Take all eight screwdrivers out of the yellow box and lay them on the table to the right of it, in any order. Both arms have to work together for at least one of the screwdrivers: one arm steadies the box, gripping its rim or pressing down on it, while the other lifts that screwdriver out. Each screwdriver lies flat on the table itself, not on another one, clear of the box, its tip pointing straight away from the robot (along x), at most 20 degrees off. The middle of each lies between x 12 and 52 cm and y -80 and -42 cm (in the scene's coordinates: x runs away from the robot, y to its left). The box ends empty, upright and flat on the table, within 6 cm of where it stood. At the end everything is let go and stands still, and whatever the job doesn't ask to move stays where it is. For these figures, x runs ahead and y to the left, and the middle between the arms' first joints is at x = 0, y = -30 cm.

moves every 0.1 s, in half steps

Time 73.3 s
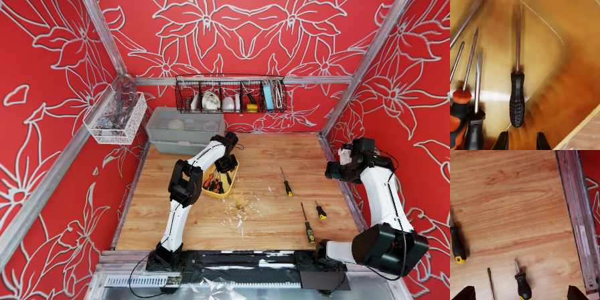C550 R620671357512591539597499474070 L503705384515599505595484528022

L499488510504502495500
L501486508504502495500
L503484505502502494500
L503486505
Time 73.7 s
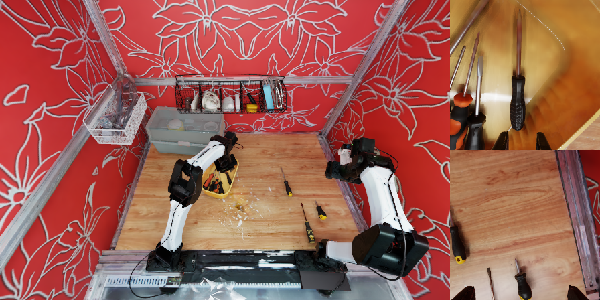C550 R620671357512591539597499474070 L503705385516599505595484528022

L502486504
L502486504
L503486503
L505486504
L506486502
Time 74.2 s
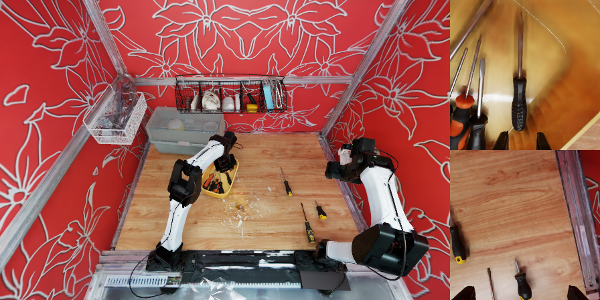C550 R620671357512591539597499474070 L503705385516599505595483527022

L506486502
L505486504
L503488503
L502490501
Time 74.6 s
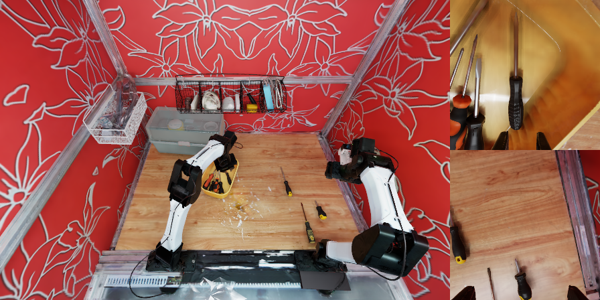C550 R620671357512591539597499474070 L503704386517598506595482527022

L500494500
L500494500
L500494500
L500494500
L500494500
L500494500
L498494499
L498496499
L498496499
L500496500
L500496500
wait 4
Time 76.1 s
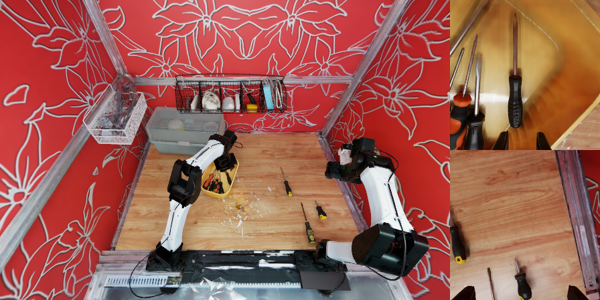C550 R620671357512591539597499474070 L503703386518598506595482527022

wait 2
L499530502502500504500
L498560506503498505500
L497584503503500505500
L497598503
L500584506
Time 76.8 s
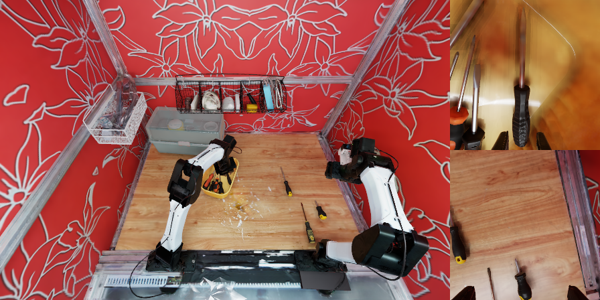C550 R620671357512591539597499474070 L503710385517598506595482527022

L502574510
L502568507
L499570502
L497572497495498506500
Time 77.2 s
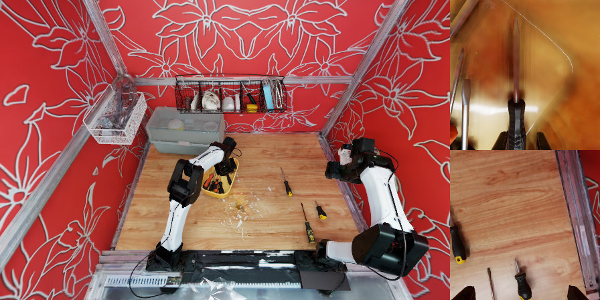C550 R620671357512591539597499474070 L504714387519598510594479526022

L495572493494498508500
L494570492494498508500
L492566488492500509500
L492562488492500509478
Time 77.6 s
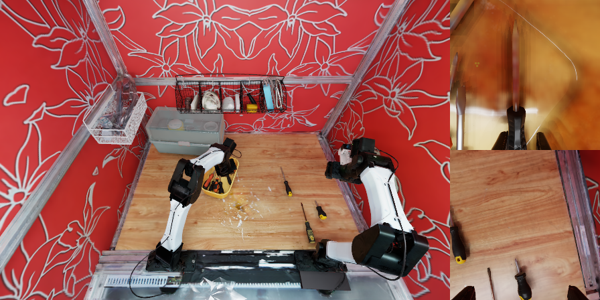C550 R620671357512591539597499474070 L504716388519598511594479526015

L492558488492500509478
L492558488491498508493
L492558488491498508500
L492558488491498508500
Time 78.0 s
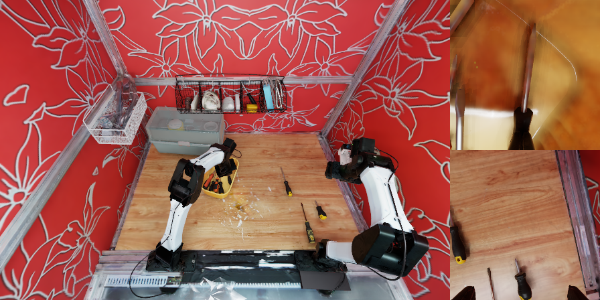C550 R620671357512591539597499474070 L504716388519598511594479526000

L492554488491500508500
L489526488491498508500
L489498488491498508500
L490468487491498508500
L492440488492500506500
L495400493496500505500
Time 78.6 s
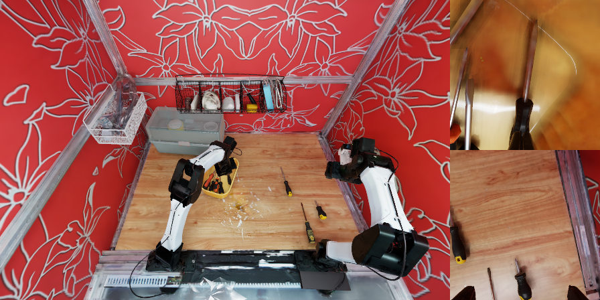C550 R620671357512591539597499474070 L503712387517598509595482527000

L495372493
L492400491
L490440484496498505500
L487476476493500505500
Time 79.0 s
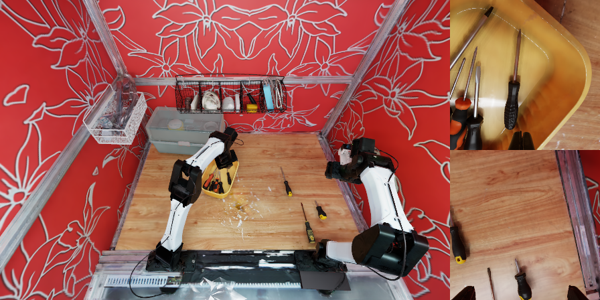C550 R620671357512591539597499474070 L504700388516598509595482527000

L490482481495500503500
L495480491
L498480493
L501480498
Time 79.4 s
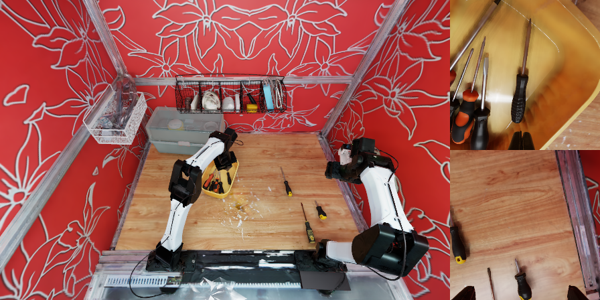C550 R620671357512591539597499474070 L502700386514599505595485527000

L503480503
L503480505
L502484504
L502488501
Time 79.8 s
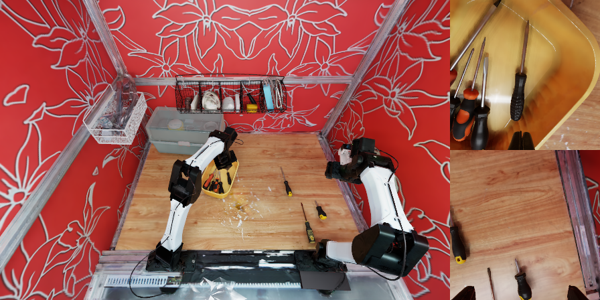C550 R620671357512591539597499474070 L503698387515599507595484527000

L502492501
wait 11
L500504500
L500504500
L501522508505512504521
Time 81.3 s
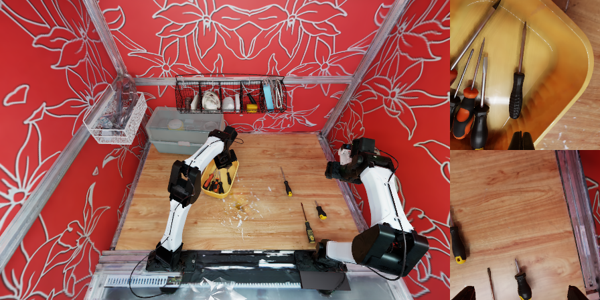C550 R620671357512591539597499474070 L503697387515598508595483527003

L501540517512526507521
L502560520518536510516
L501576517518544513500
L501578514516536509500
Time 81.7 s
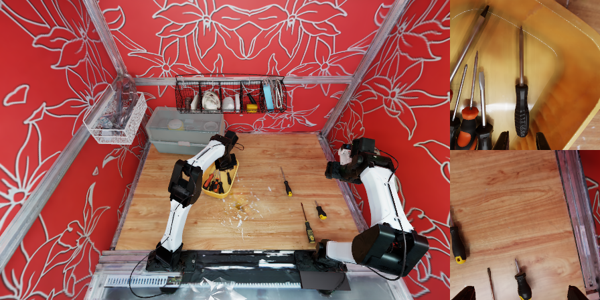C550 R620671357512591539597499474070 L502705388512599511598487512021

L506566518515526504500
L504556517512518502500
L504548514508510499500
L502550510506508500500
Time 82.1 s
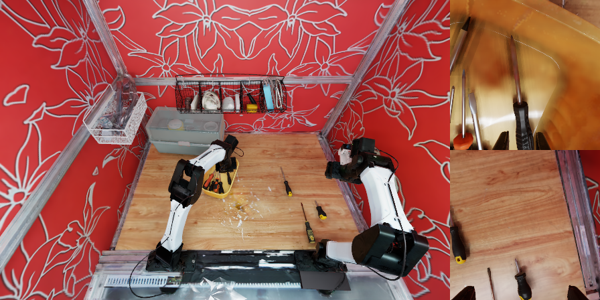C550 R620671357512591539597499474070 L503711390513598515599487503021

L500550503
L499542502
L497542500
L497544497
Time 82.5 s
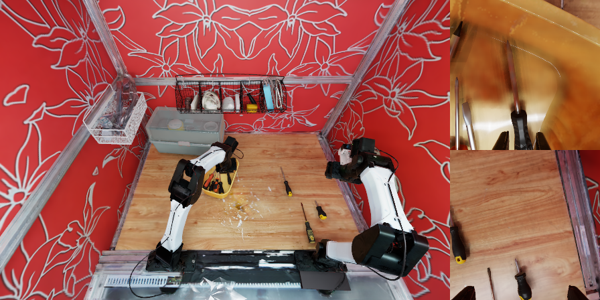C550 R620671357512591539597499474070 L503713390514598517599486502021

L495550496
L494548495
L494550495495502503500
L495554493495502503500
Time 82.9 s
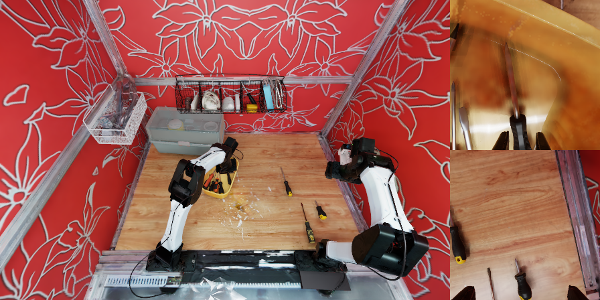C550 R620671357512591539597499474070 L504714391514597518599485502021

L494552492493502505500
L492550491493502505500
L492544491493502505500
L492542491495502503500
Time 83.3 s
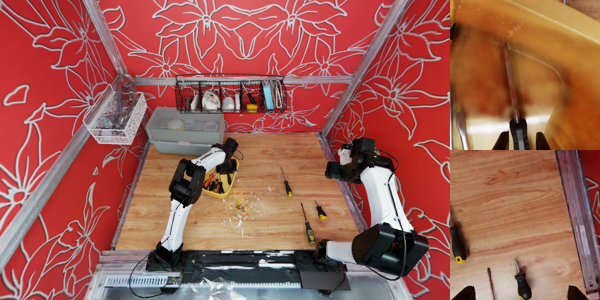C550 R620671357512591539597499474070 L504716391514597518599485502021

L492542491495502503500
L492542491493502505500
L494534492495502503500
L495522496
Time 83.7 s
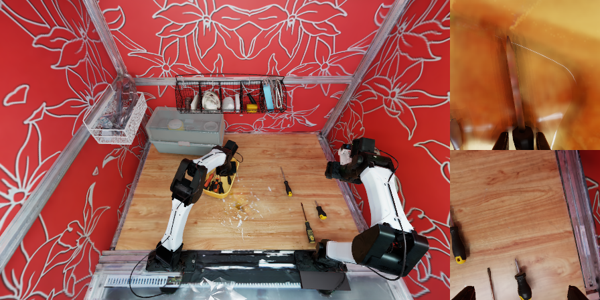C550 R620671357512591539597499474070 L503720390513598515599487501021

L498508499
L500508497
L500508497500500500479
L498508499500500500479
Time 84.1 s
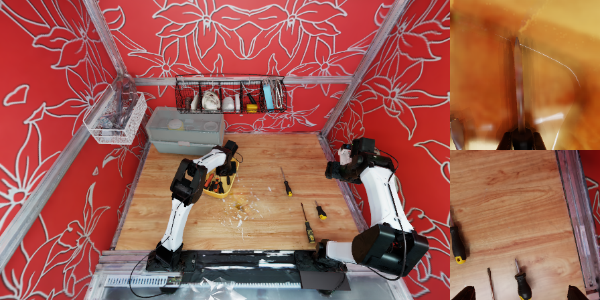C550 R620671357512591539597499474070 L503720390513598516599487501015

L500506497498500499486
L501504496498500499486
L501504496498500499486
L501486496
L501468496
L501440496
L500410494
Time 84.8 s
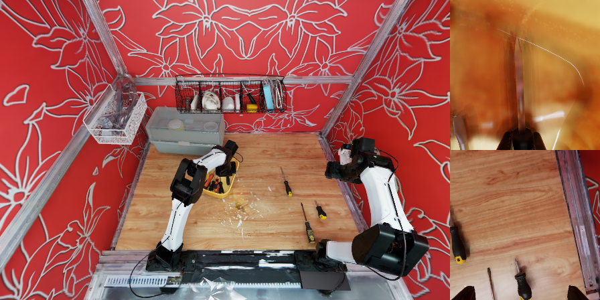C550 R620671357512591539597499474070 L502719389511598514599488501015

L503368497
L504338495
L502362491
L497396487
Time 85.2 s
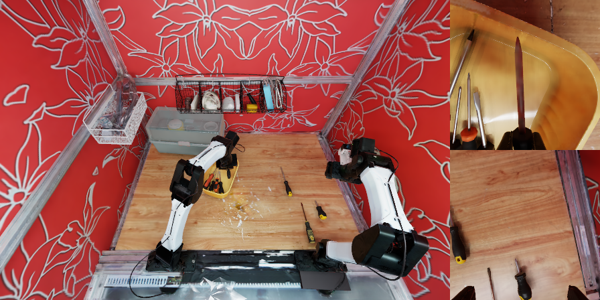C550 R620671357512591539597499474070 L503705391512598515599488502015

L495434481
L497454485
L501454493
L504452495505500497490
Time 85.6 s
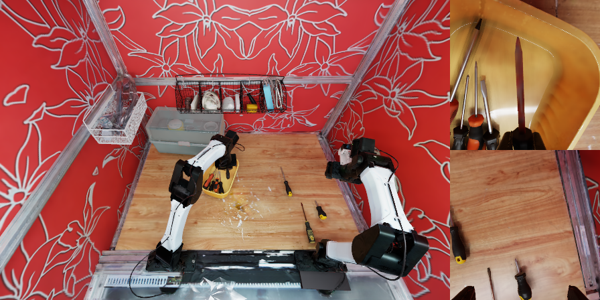C550 R620671357512591539597499474070 L502704389510599512599489502015

L506452500507500495490
L506458502508500494490
L503472503505500497490
L502494501
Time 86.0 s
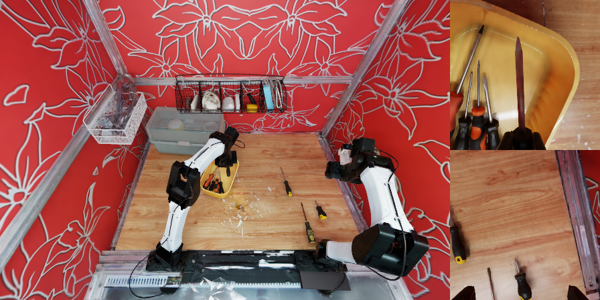C550 R620671357512591539597499474070 L503697389513598516599487501015

L502508501
L500514500
L500514500
L500514500
L502514501
L502512501
L502512501
L500512500
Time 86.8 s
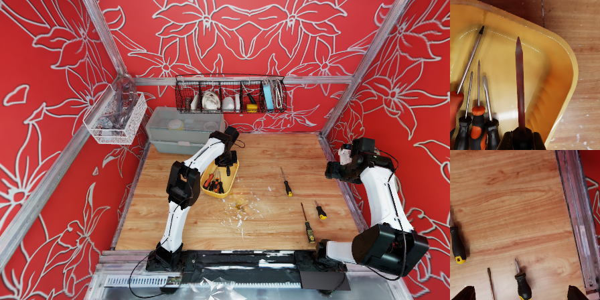C550 R620671357512591539597499474070 L503696389513598516599487501015

L500512500
L500506500
hold
hold
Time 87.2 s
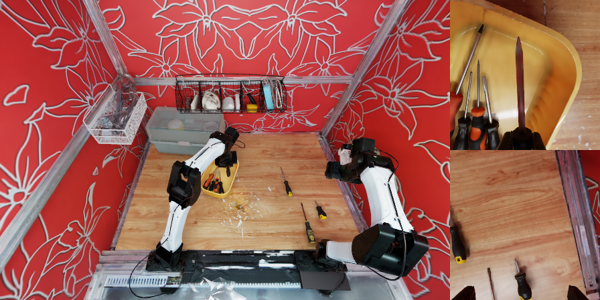C550 R620671357512591539597499474070 L503697389512598515599487501015

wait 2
L529502490501500496490
L558502481499500492490
L568500478499500492490
L579500475499500489490
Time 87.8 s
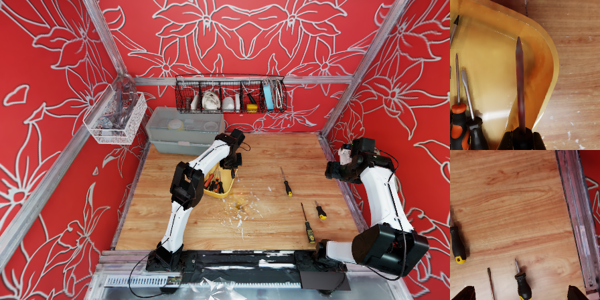C550 R620671357512591539597499474070 L511698386514598515599486499015

L579498478500498487490
L575496479500496487490
L580494479502496486490
L586494478502496486490
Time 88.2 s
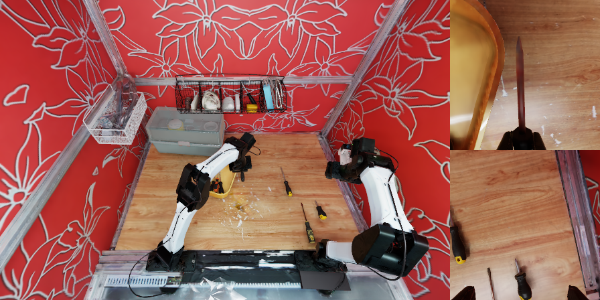C550 R620671357512591539597499474070 L523698381519597515598481498015

L583494479499496486490
L583494479499496486490
L583496479499496486490
L576496478499494486490
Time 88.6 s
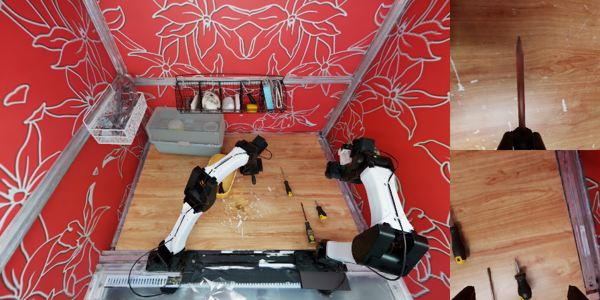C550 R620671357512591539597499474070 L536698377524596515597476498015

L580498476499496486490
L584500474499496486490
L582500477499496486490
L582508480499496486490
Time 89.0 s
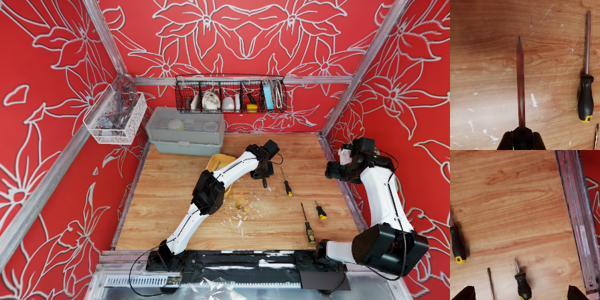C550 R620671357512591539597499474070 L549699373529594515596471498015

L582518480499496486490
L575520485499496486490
L570538488499496486490
L566548493499498486490
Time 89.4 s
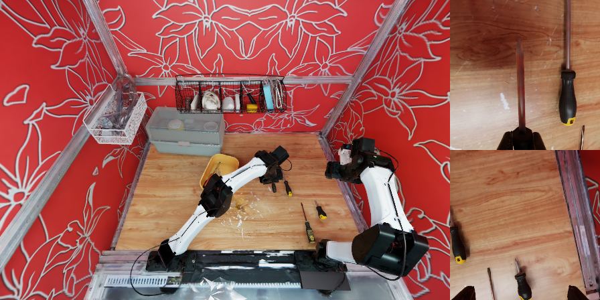C550 R620671357512591539597499474070 L560705369534593514594466498015

L560550500500498484490
L552558507500498487490
L546560510502498488490
L534552510502498491490
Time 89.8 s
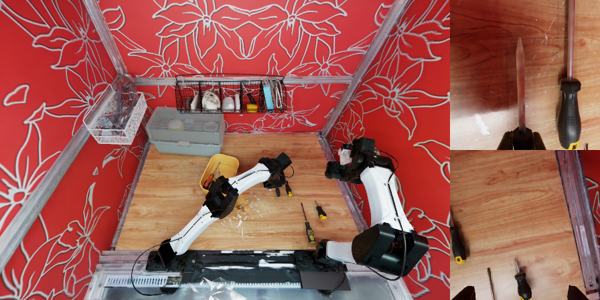C550 R620671357512591539597499474070 L567715369537592513593463499015

L522540508502498491490
L515524504502498491490
L510516503502498494490
L507508504
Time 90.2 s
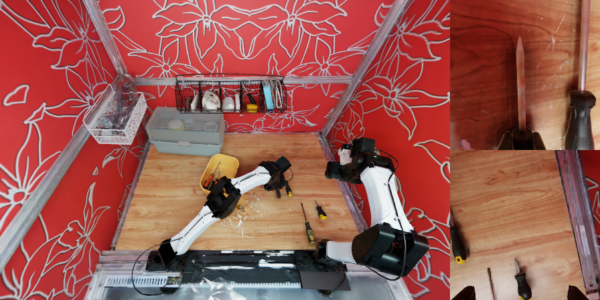C550 R620671357512591539597499474070 L569720370538591515592461499015

L504508501
L501510498500500497517
L501508498498500499517
L498508496497500500515
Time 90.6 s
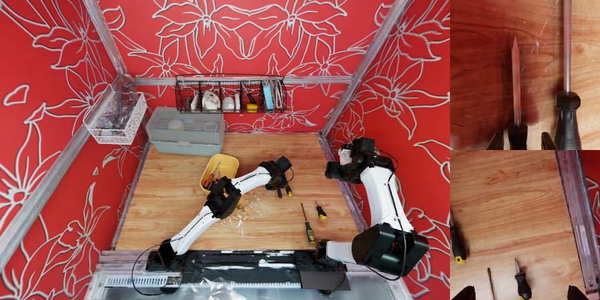C550 R620671357512591539597499474070 L571719370542589515591458498030

L487514494
L487514494496500505500
L487514494496500505500
L480480493496500505500
L474446491496500505500
L451412490496500507500
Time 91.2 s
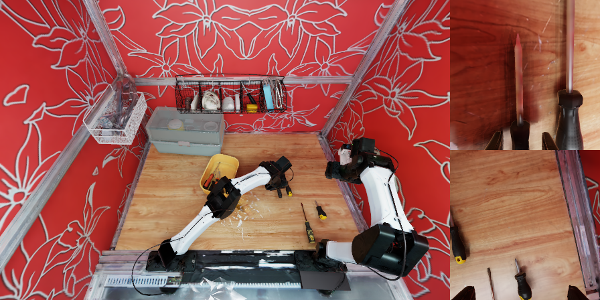C550 R620671357512591539597499474070 L569719369540591514592460499031

L434380494497498510500
L421370510501498508500
L415374523505498507500
L414394527506498508500
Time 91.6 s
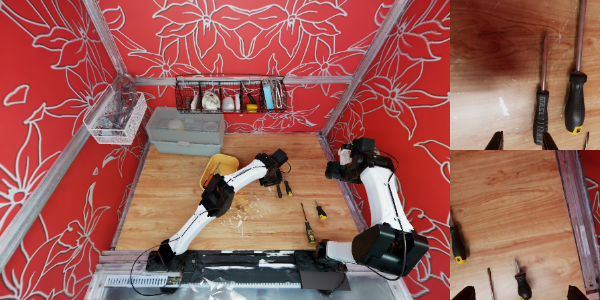C550 R620671357512591539597499474070 L559707369534593511594466502031

L408424525505500512482
L404452521503500515482
L404464518501500517489
L403462523504500517500
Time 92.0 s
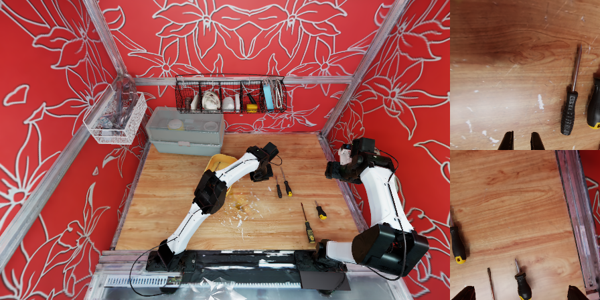C550 R620671357512591539597499474070 L545704372525596510596474505013

L403454528506500515500
L407452527507502514500
L406452528507502514500
L403456525507502514500
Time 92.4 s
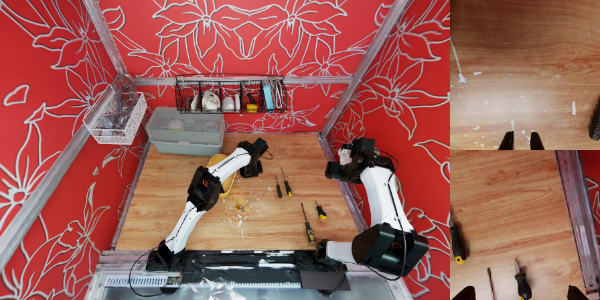C550 R620671357512591539597499474070 L532703376518598509598482506013

L405458522507502514500
L404458524506502515500
L403456525506502515500
L406458525506502515500
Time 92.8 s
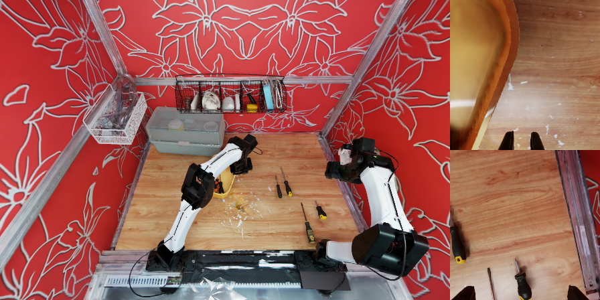C550 R620671357512591539597499474070 L518702380510599508599489508013

L403460523507502516500
L404464521506502518500
L411464516506502515500
L432464513505502512500
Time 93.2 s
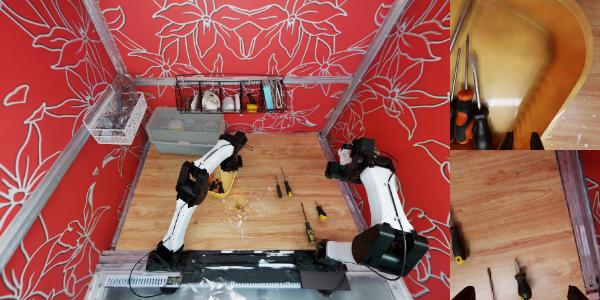C550 R620671357512591539597499474070 L507701384503600507600496509013

L443474509505502509500
L454478508506504508500
L458484506508504506500
L463482510509502505500
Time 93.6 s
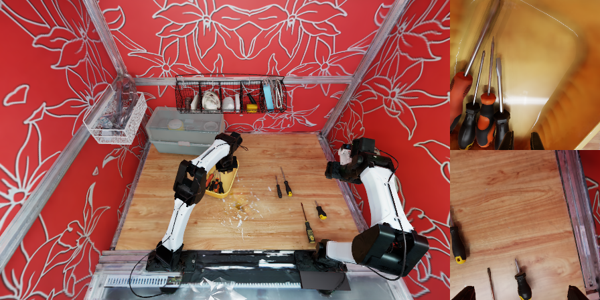C550 R620671357512591539597499474070 L500703384498600504600502509013

L469476516510502503500
L475472518512502502500
L476472516512502502500
L476476513512502502500
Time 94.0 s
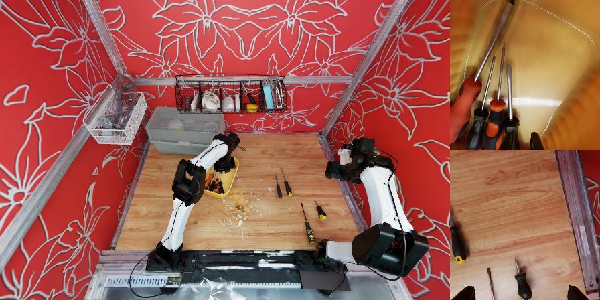C550 R620671357512591539597499474070 L497705385496600504600504509013

L474476512510500503500
L478472513510500501500
L484466513511500499500
L487466510511502499500
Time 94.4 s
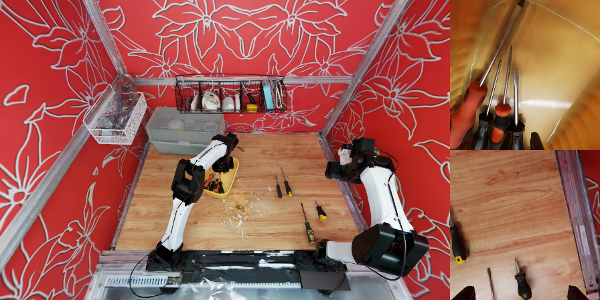C550 R620671357512591539597499474070 L495707385495600504599505509013

L488466508510502501500
L491464508510502501500
L489462509511502499500
L492466509508500499500
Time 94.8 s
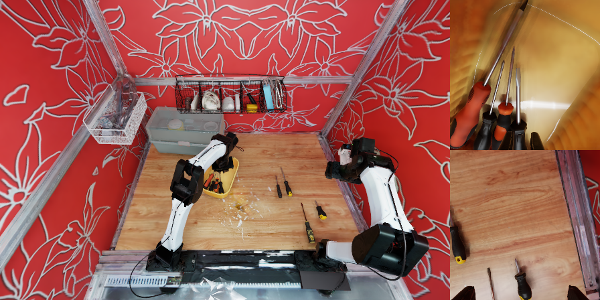C550 R620671357512591539597499474070 L494704386495600507600504508013

L493476505
L496494502
hold
L501504498
